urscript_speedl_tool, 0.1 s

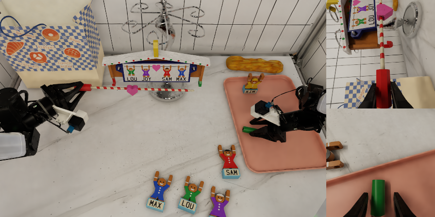R 305 688 384, -69 70 19, 24 -3 97, 40. L -239 549 437, 70 6 71, -5 100 -5, 20. Camera 714, 1 83 56, 100 -1 0

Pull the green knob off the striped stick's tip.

speedl(in_tool([0.040, -0.009, -0.086, 0.00, 0.00, 0.00]), a=5) # right
rq_move(144) # right
speedl(in_tool([0.069, 0.011, -0.029, 0.10, -0.01, -0.05]), a=5) # left
rq_move(255) # left
